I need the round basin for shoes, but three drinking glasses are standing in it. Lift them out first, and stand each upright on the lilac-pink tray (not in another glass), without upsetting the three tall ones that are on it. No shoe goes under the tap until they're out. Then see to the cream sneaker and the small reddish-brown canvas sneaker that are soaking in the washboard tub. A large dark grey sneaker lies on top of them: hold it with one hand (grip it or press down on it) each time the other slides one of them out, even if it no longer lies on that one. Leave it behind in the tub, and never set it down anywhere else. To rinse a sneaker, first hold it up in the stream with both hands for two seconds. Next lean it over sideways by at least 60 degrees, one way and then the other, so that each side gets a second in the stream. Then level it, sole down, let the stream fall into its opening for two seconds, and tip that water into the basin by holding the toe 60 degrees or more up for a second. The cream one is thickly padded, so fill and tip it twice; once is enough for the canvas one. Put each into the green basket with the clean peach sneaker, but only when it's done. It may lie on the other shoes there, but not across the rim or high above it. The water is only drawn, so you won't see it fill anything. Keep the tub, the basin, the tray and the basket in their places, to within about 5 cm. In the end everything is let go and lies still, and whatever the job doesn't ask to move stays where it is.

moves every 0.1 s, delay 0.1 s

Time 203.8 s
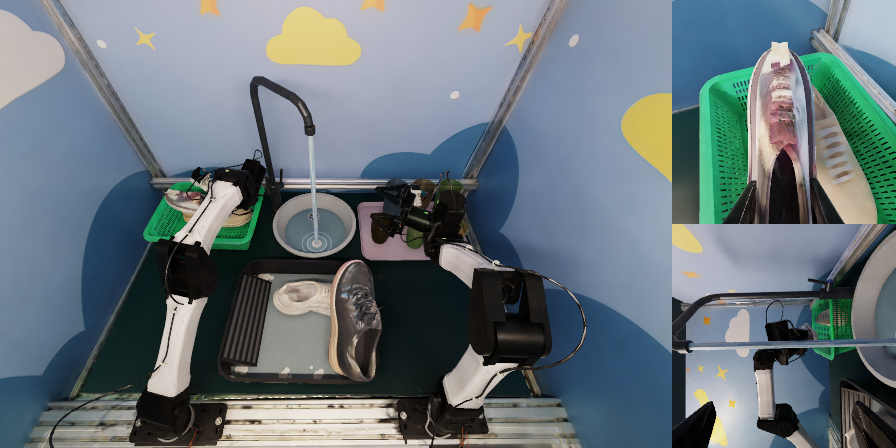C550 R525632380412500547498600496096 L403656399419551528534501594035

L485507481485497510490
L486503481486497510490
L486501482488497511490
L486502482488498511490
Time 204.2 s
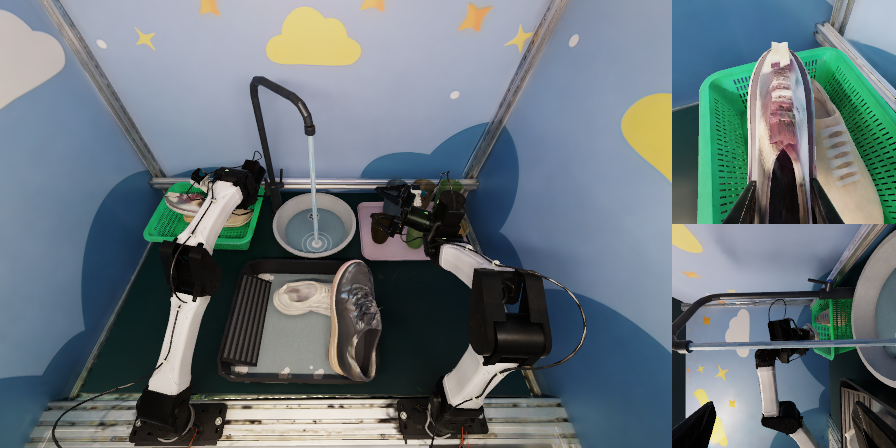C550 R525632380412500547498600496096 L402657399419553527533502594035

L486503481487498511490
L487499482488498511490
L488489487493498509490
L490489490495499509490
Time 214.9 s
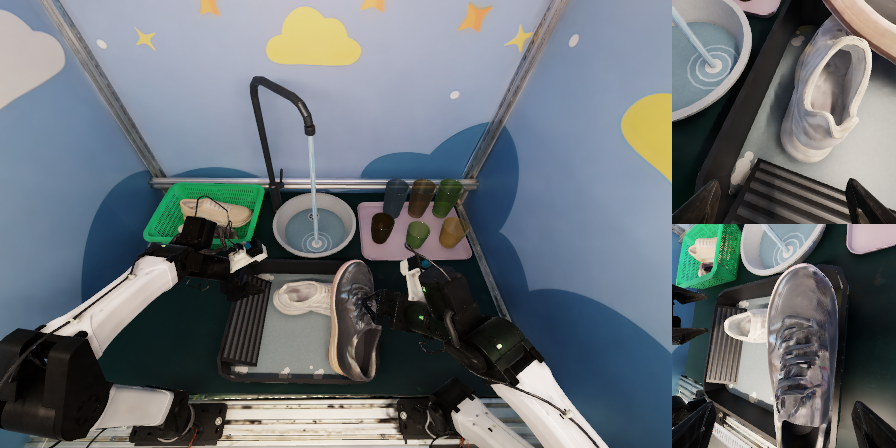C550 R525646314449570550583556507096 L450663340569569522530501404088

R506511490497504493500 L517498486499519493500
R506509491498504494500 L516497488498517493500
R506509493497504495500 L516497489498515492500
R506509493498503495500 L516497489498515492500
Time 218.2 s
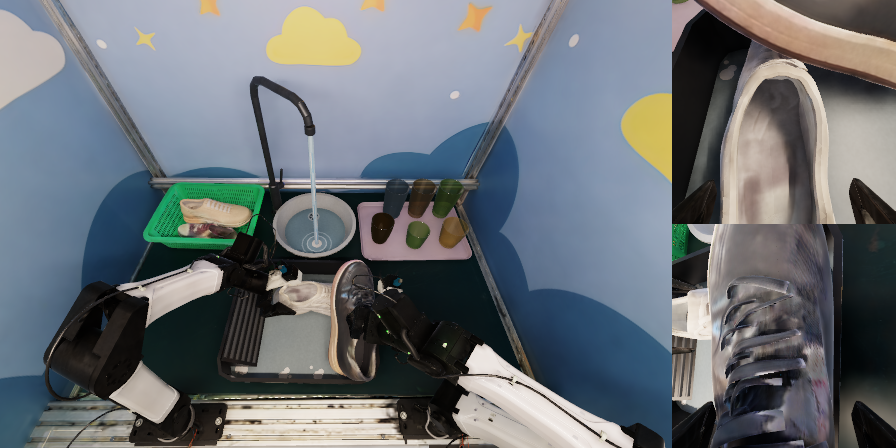C550 R519668314462578549590544501096 L474677333579561499498501400092

R493502507 L502516506501497503500
R494504506 L502517505501497503500
R494504506 L503517504501497503500
R495503505502500500460 L501515503501497503460
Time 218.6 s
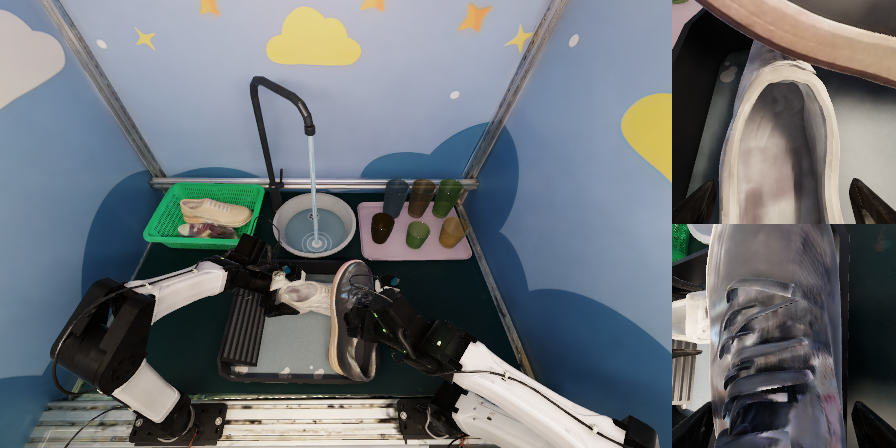C550 R518670315461578550590544501096 L476679334579561500499501400093

R497501504502500500460 L499513504500497503460
R500502502501501499460 L497512502499497503460
R500501502501501499460 L498511499500499503460
R500502502501501499460 L498511499500500503460
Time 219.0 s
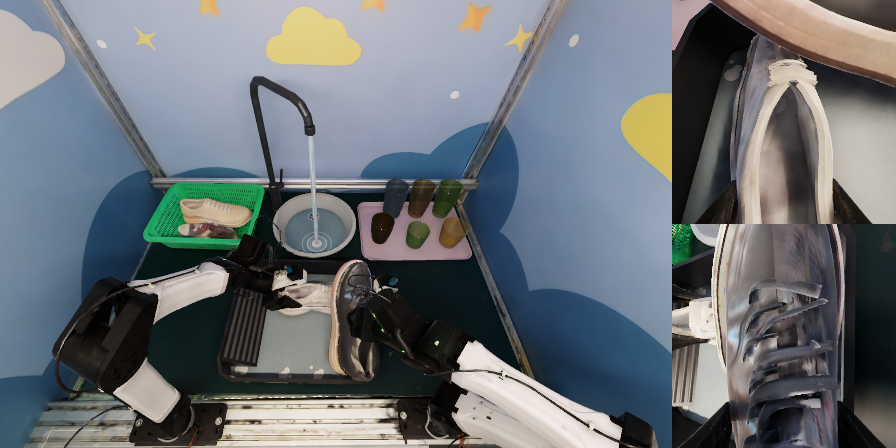C550 R517670315460577550589545501069 L476679335579561502501501400059

R500502502501500499460 L498511499500500503460
R500501502 L498511499500500503460
R500501502 L498511499
R500500502 L498511499
R500500502 L498511499
R500500502 L498511499
R500500502 L498511499
R500500502 L498511499
R500499502 L498511499
R500500502 L498511499
R500500502 L498511499
R500499502 L498511499
R500499502 L498510499
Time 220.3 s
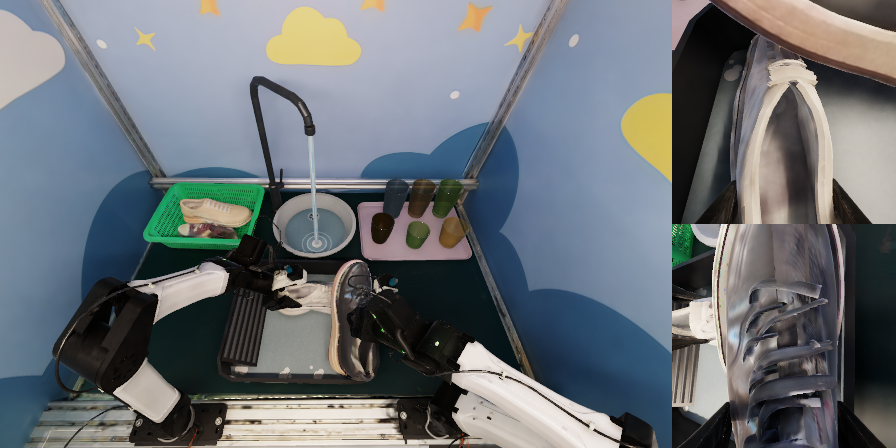C550 R517670315460577551589545501069 L476679335579561502501501400059

R500499502 L498511499
R500499502 L498510499
R500494502 L498510499
R500489502 L498510499
R500477502 L497505499500500504490
R500465502 L495500499500499505490
R500461502 L490490499500499508490
R499462501 L485480499500499511490
R496465502503501505490 L475472500500499512490
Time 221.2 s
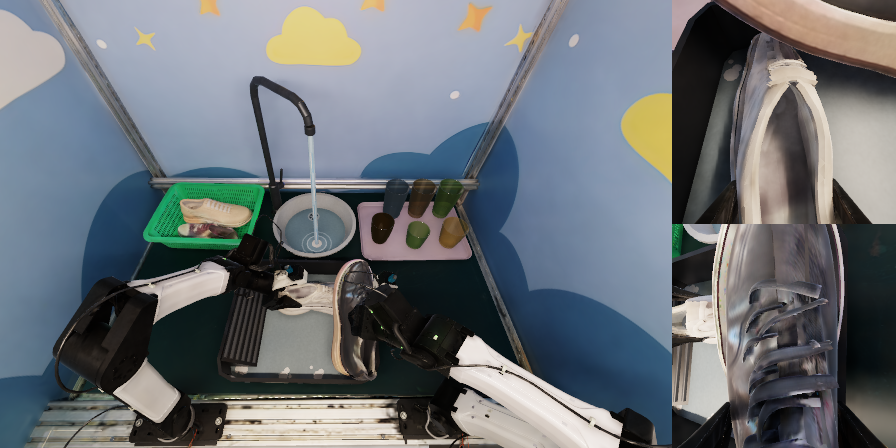C550 R519667315466581548592539500069 L476679335577564501500501400059

R494469503503501506490 L467466500501499511490
R493472504504500507490 L461463498501499509490
R492472504504500508490 L457460500502499506490
R492472504504500508490 L458455502503499503490
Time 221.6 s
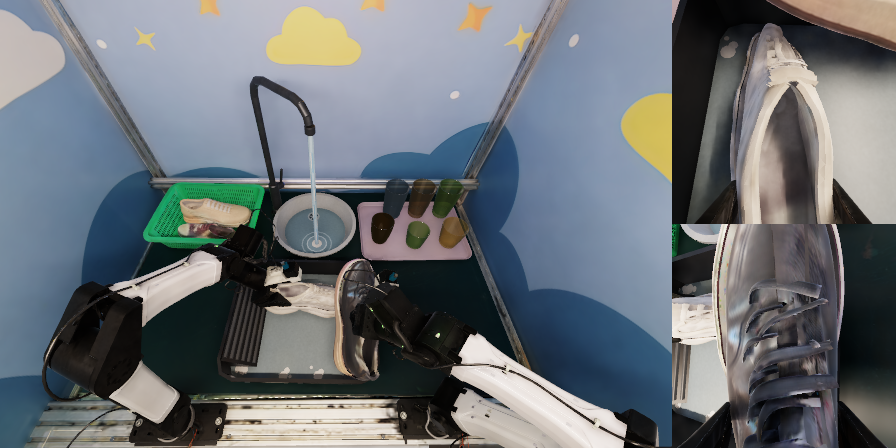C550 R519666315467581548593538500069 L466674334567574498501497400059

R492472504504500508490 L461451503505500500490
R492474504504500508490 L468442505506499495490
R492479504504500508490 L473437506507498492490
R494487502502500506490 L483442505507499491490
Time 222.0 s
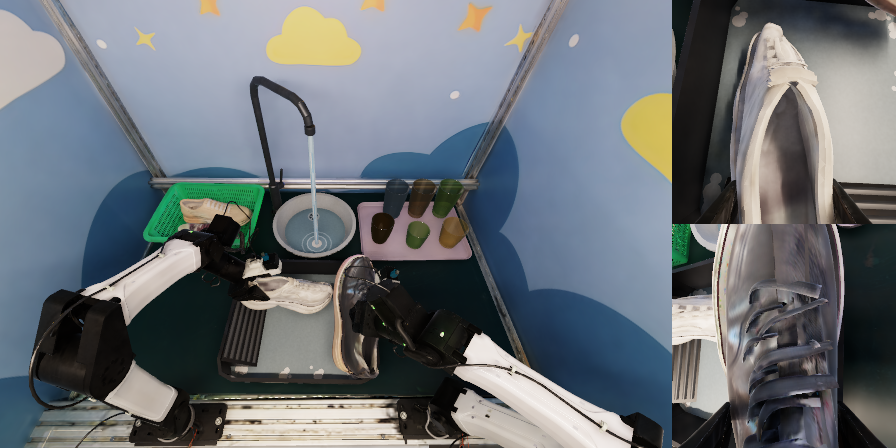C550 R518660316464579550591541501069 L453667336564577500505496400059

R495495501500500504490 L492440509507497488490
R496498501 L499438514506495485490
R496498501 L503442513506495485490
R496500503500499499490 L511444522506493483490
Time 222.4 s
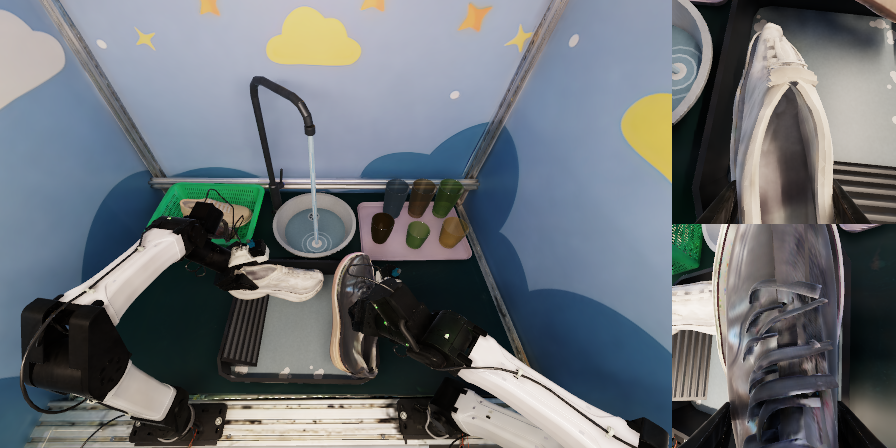C550 R517660315462578550590543501069 L448657340565576505509499400059

R495501505499498497490 L517449528504491483490
R495503505499497496490 L519453528503491483490
R494506505497495493490 L524456535504491483490
R493509506496493490490 L528458538504491483490
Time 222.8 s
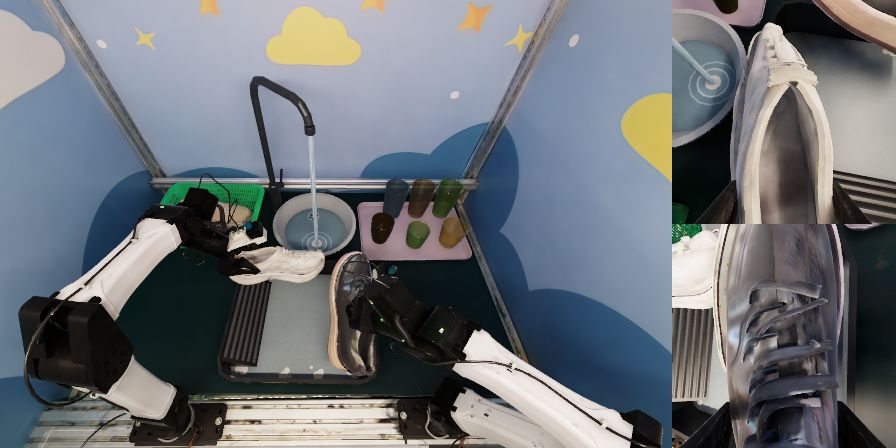C550 R516660316463580548591541502069 L450652348568572512518498402059

R492511507494491488490 L533458543505491483490
R497511503495493490490 L527460533507494484490
R500512501494492489490 L527458534508494484490
R500514499493492487490 L527456537508494484490
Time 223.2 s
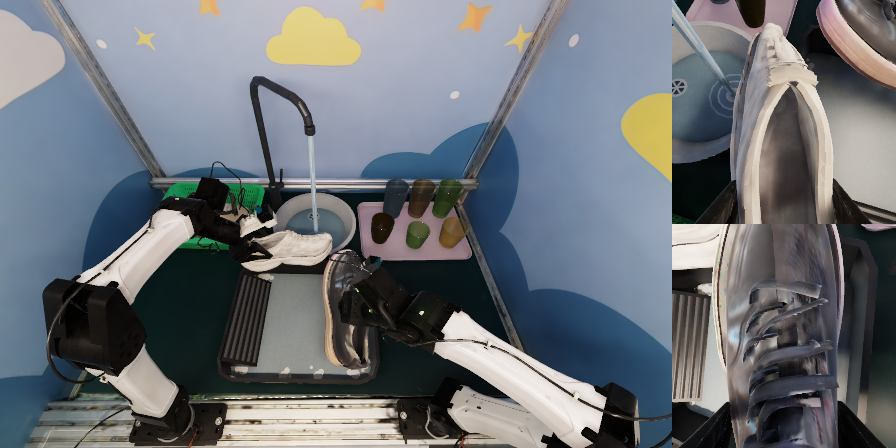C550 R512661319466584543593535506069 L456651357570570516527496404059

R498515501492491485490 L532453545509493484490
R500515499493492487490 L527455537510495485490
R502516497493491486490 L526454536510494485490
R502516497492491485490 L526453538510493486490
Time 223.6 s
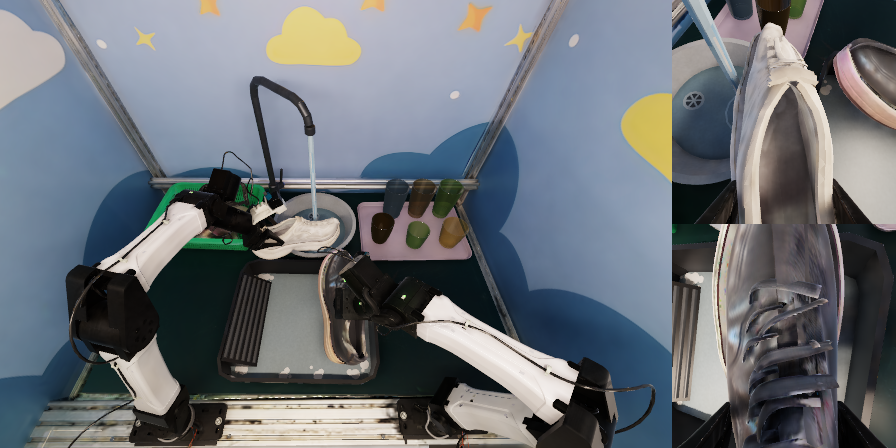C550 R509663322471588538596527510069 L463650367572566521533493406059

R500517498490490483490 L529451546511493486490
R503516496492492486490 L524452538512495487490
R504518495490491484490 L519454534512495488490
R504521494489489481490 L516454531512494489490
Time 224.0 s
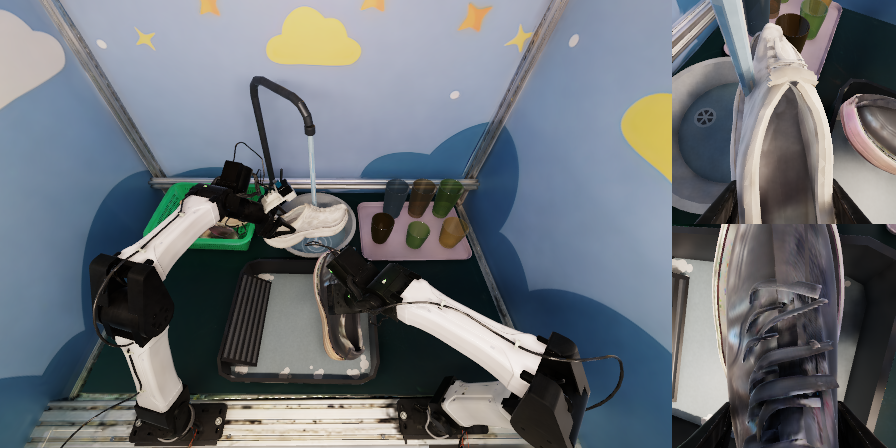C550 R506665325477592532597519515069 L469649376574563525539490408059

R501525495488488480490 L513454527512496490490
R503528492489489481490 L510454521513497491490
R510524487490491484490 L506455515513499492490
R512524486491493487490 L505455512514500492490
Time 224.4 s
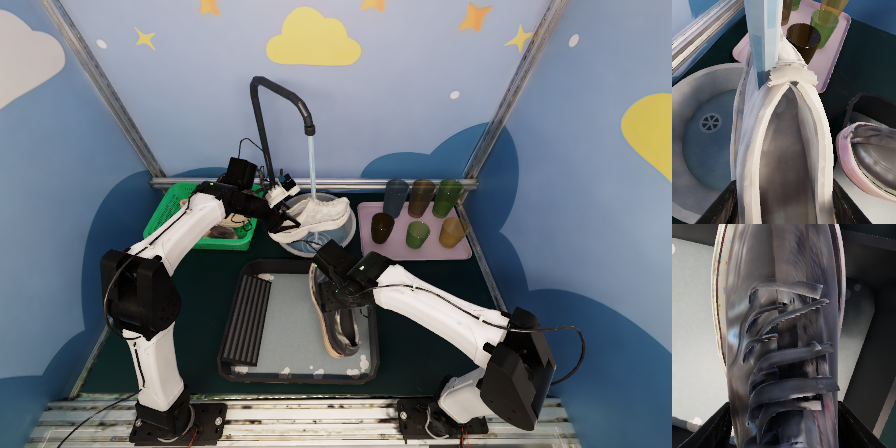C550 R503668327486595526597509521069 L471648379574562527542489410059

R511528485492494488490 L505455512514500492490
R510530485492494489490 L505456512514500492490
R510532485492494489490 L505458511514501493490
R510532485491494490490 L504464507512501494490
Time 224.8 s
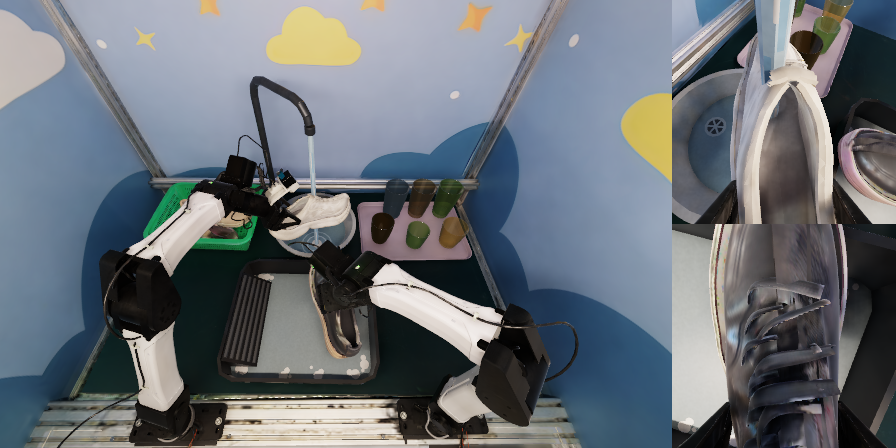C550 R503669327488596526597506522069 L472644382575559531543492410059

R510534485491495491490 L502473503508501495490
R510535484492495491490 L501481499505501496490
R510534485492495491490 L500486497503501498490
R510531486492495492490 L500490497
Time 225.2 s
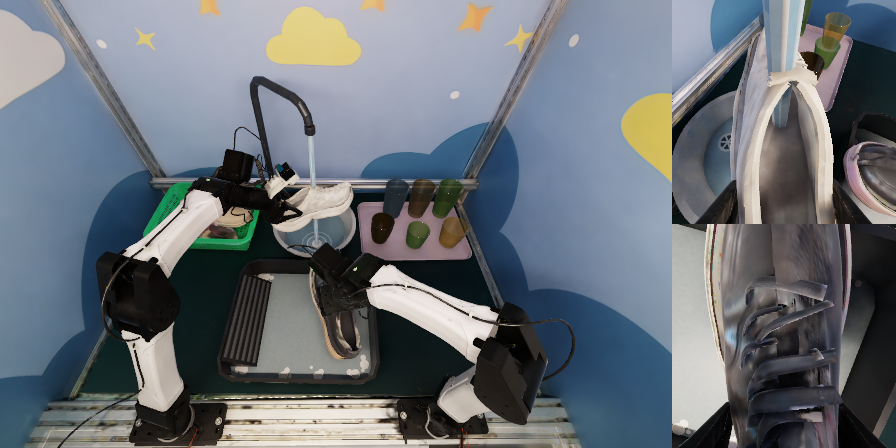C550 R504671326489596525597505523069 L473639383577554534542496409059

R510528486492496492490 L500496498
R510526487493496492490
R509524487493496493490 L499502500
R510523487493496493490 L499503500
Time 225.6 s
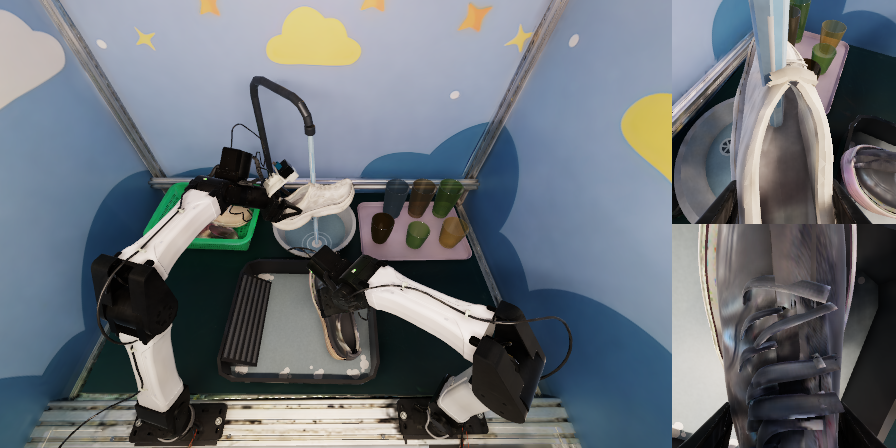C550 R504673326490597524597504523069 L473637382578553534542497409059

R509521488493496493490 L499503500
R509517488494497494490 L499503500
R509517488494497494490 L499503500
R509517488494497494490 L499503500
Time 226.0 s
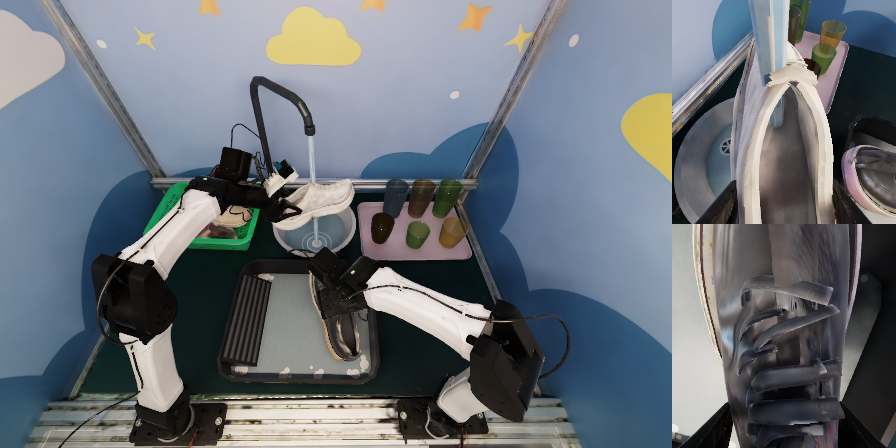C550 R504674326490597524597504524069 L473637382578553534542497409059

R509517488494497494490 L499503500
R509516488494497494490 L499502500
R509516488494497494490 L500502500
R509516488494497494490 L500502500
R509517488494497494490 L499502500
R509516488494497494490 L499502500
R509516488494497494490 L499502500
R500500500500500500490 L500500500
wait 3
L500499502
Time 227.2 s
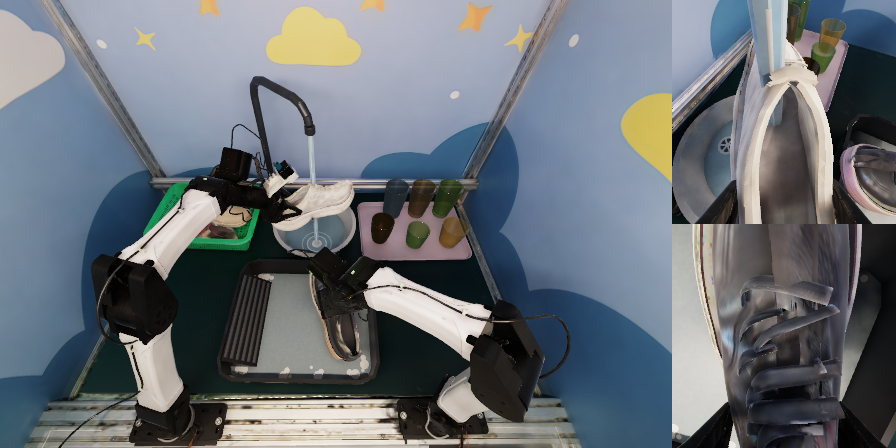C550 R504674326490597524597504524069 L473638382578554533542496409059

L500499502
hold
hold
hold
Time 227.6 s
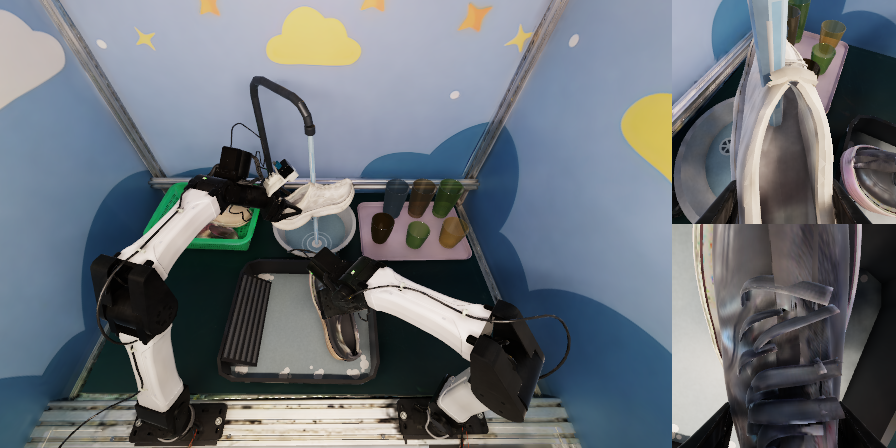C550 R504674326490597524597504524069 L473637382578553534542497409059

hold
R501500497499500499490
R501500495498500499490
R503499488495499497490
R504498482493499496490
R505498478490499494490
R506499474488499493490
R507501474485499492490
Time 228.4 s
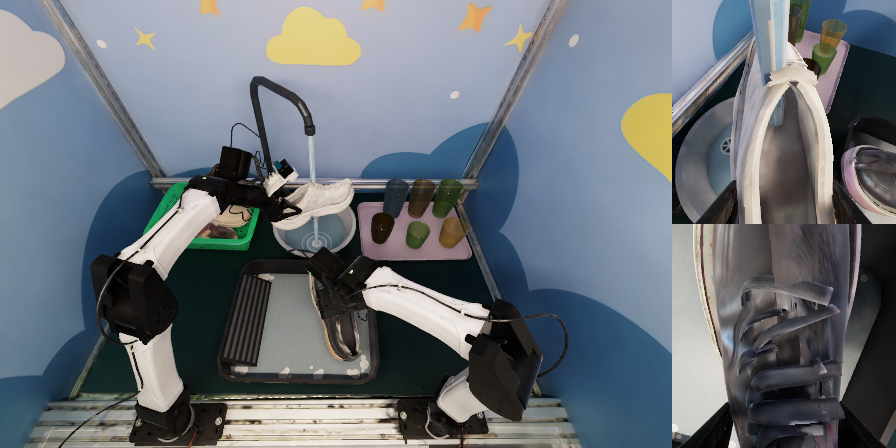C550 R503674325492597523597502524069 L473637382577553534542497409059

R509502474484499492490
R509504475483499492490
R510507474482499492490
R510510475483498493490
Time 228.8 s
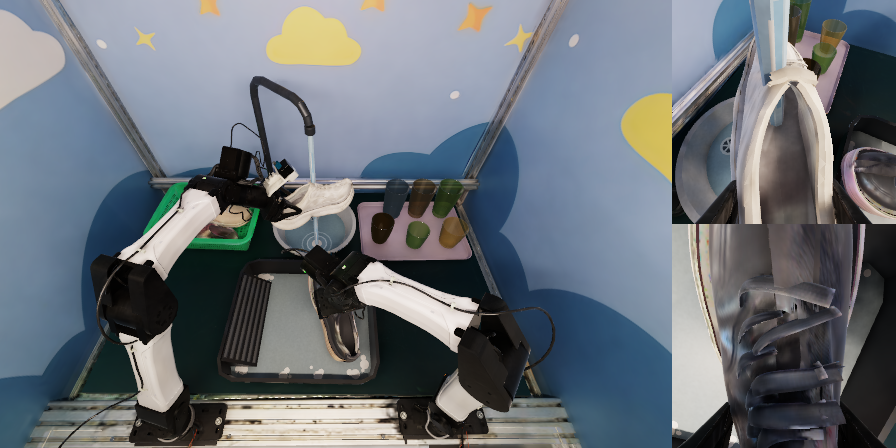C550 R503674325496598519597499524069 L473637382577553534542497409059

R510513475483498494490
R510514475484498494490
R510515475484498494490
R510517475485498494490
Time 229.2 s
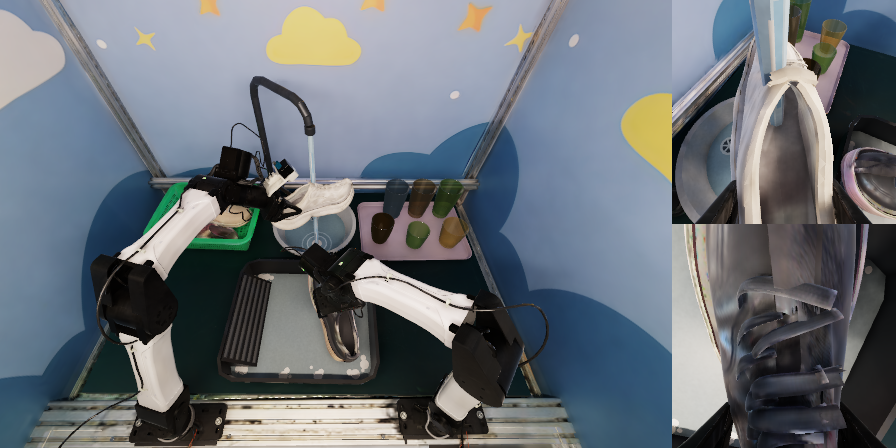C550 R503674325497599517597499524069 L473637382577553534542497409059

R511517475485498494490
R511517475485498494490
R511517475485498494490
R511517475485498494490
R511517475485498494490
R511517475485498494490
R511517475485498494490
R511517475485498494490
R511517474485498494490
R511517475485498494490
R511517475485498494490
R511517475485498494490
R511517475485498494490
R500500500500500500490
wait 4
R500497499
R500494499
R500486499
R500478499
R498474497498496498490
R498473494496494497490
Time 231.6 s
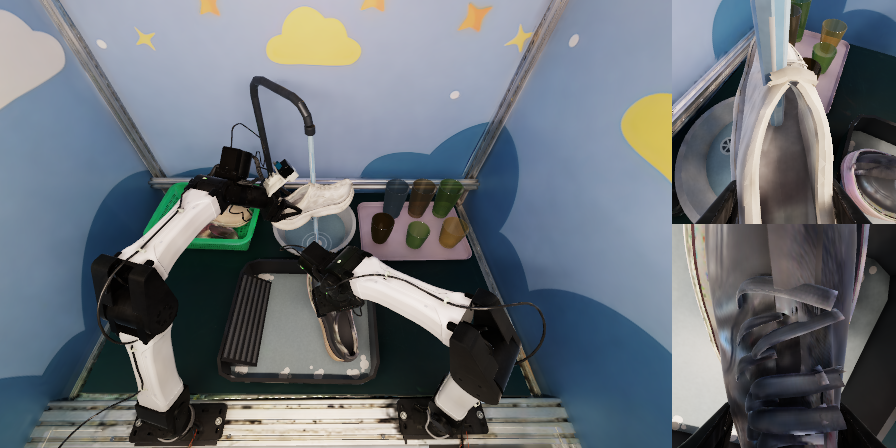C550 R501673326496599515597500525069 L473637382577554534542497409059

R500479488493489493490
R502487482491487491490
R506491481491488490490
R508491481492489491490
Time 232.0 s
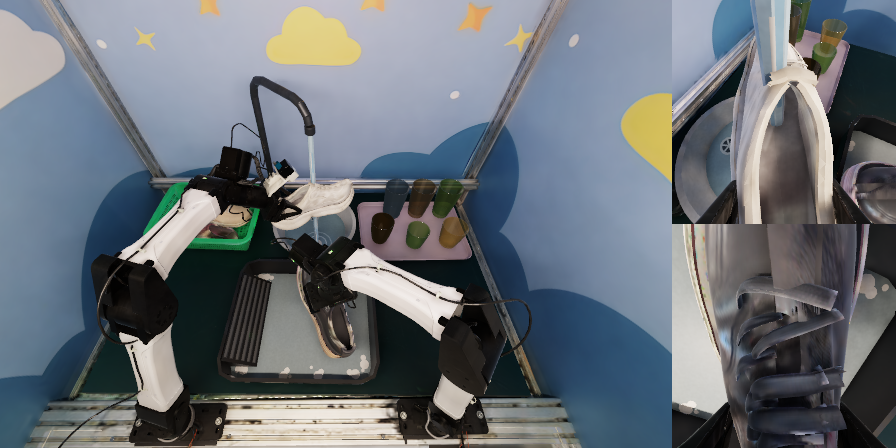C550 R496670325497599510593499537069 L473637382577554534542497409059

R508489483493490491490
R507488485493490492490
R506488485493491492490
R507489485493492492490
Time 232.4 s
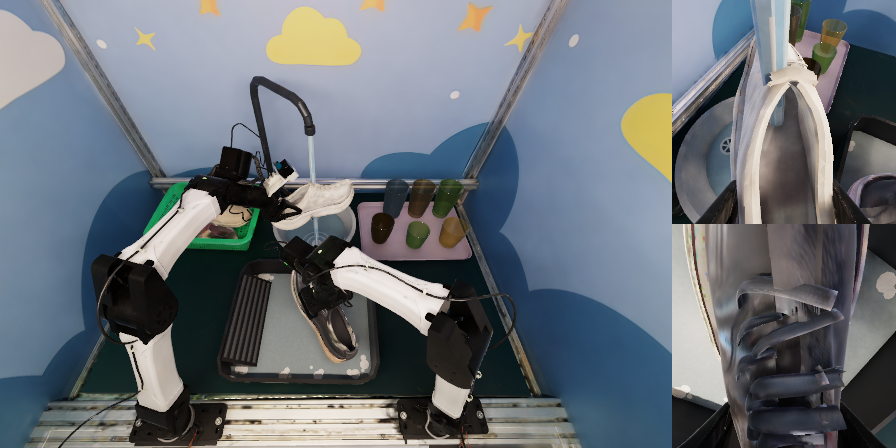C550 R495670323500600506589498546069 L473637382577554534542497409059

R509489484493493492490
R512488485495495493490
R513488487496498494490
R514487489497500494490
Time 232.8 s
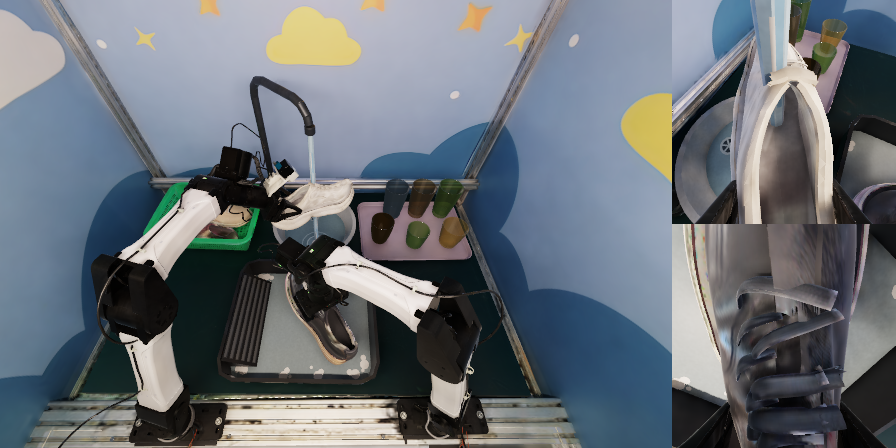C550 R493671322502600503585497553069 L473637382577554534542497409059

R514487490497501495490
R513487490497501495490
R513487490497501495490
R513488491497501495490
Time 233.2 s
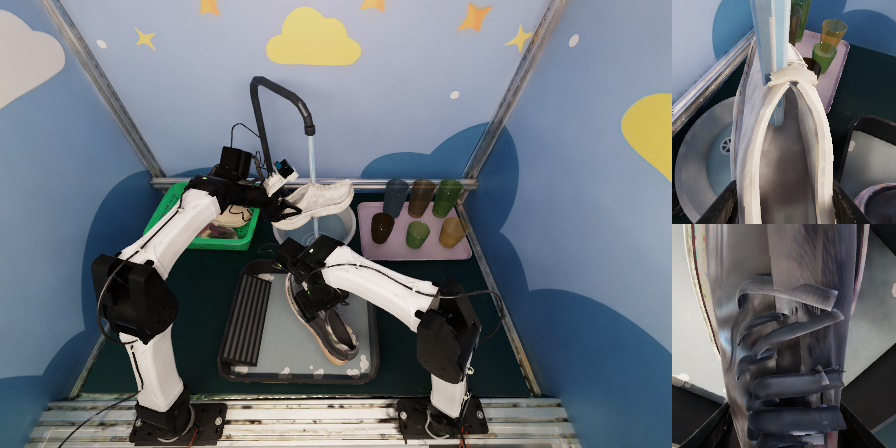C550 R494670321503600502584497554069 L473637382577554534542497409059

R512491491498501495490
R511494492498501496490
R509496494499501497490
R506496498
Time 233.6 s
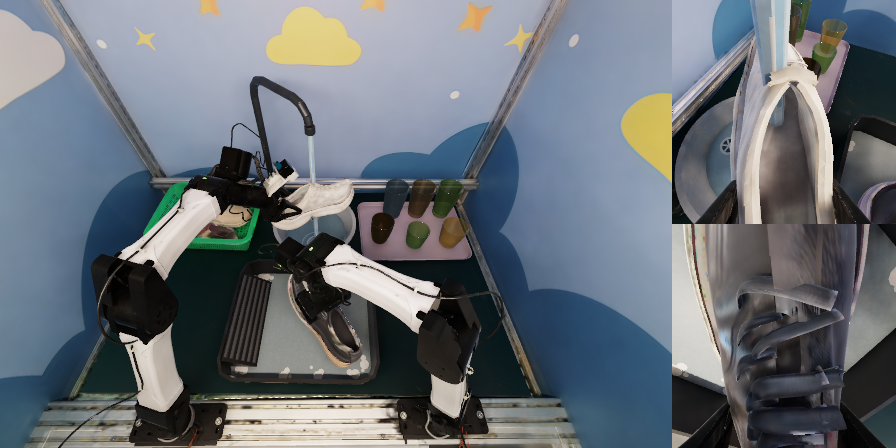C550 R496669319506600499584495554069 L473637382577554534542497409059

R503496500
R502496501
R501496501
R500497501
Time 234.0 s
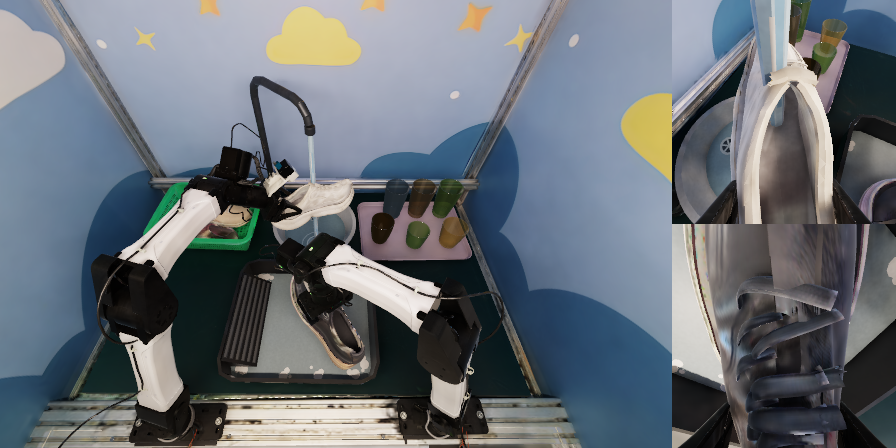C550 R497668319507600499584494553069 L473637382577554534542497409059

hold
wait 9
R500504501
R500506501
R499512501
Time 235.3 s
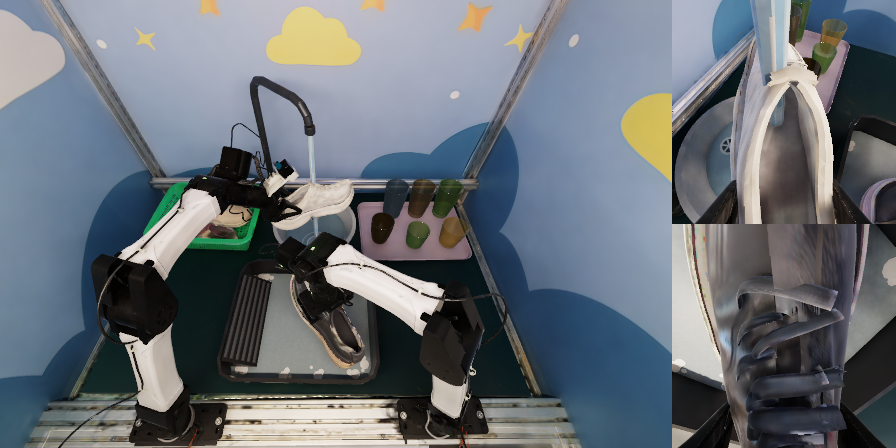C550 R496667319506600500585494553069 L473637382577554534542497409059

R500517500
R500520500
R499519501
R498515502
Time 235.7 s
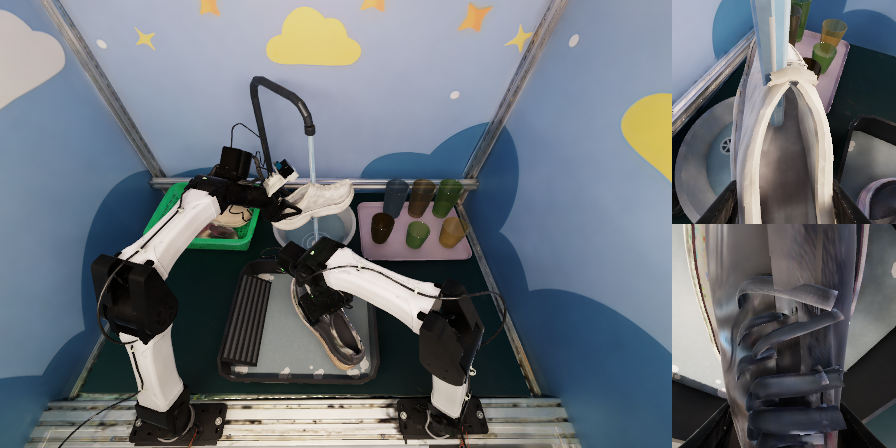C550 R497672319507600500585494553069 L473637382577554534542497409059

R497513502
R498513501
R499514501
R500514501
